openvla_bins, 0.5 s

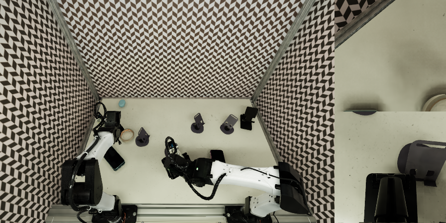R 29 234 774, -32 3 95, 87 -38 31, 68. L -327 111 901, -49 8 87, 71 -54 45, 93. Camera 905, 0 -63 -78

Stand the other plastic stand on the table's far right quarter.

189 56 123 129 138 140 144 128 128 128 128 128 128 254
